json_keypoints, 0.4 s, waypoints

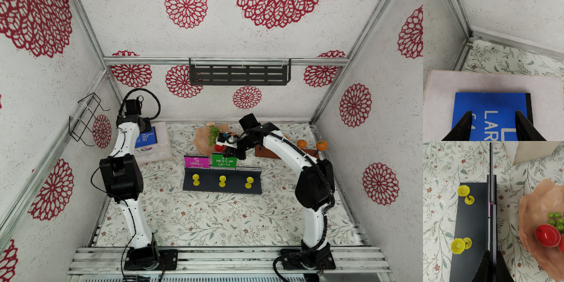R 391 3 171, 5 66 -75, 100 -7 0, 6. L 551 417 179, 61 18 -77, 29 -96 1, 49. Camera -115 75 894, 63 -1 -78, 0 -100 0
{"right": {"points": [385.2, -75.4, 261.3, 377.8, 4.3, 171.1, 403.5, 2.6, 171.1]}, "left": {"points": [477.4, 395.3, 271.5, 560.9, 384.4, 179.4, 540.8, 450.0, 179.0]}}

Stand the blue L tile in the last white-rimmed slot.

{"right": {"points": [385.0, -75.0, 262.7, 379.3, 4.9, 172.9, 399.3, 3.7, 172.7]}, "left": {"points": [477.5, 395.2, 271.6, 561.1, 384.0, 179.4, 540.6, 450.6, 179.1]}}
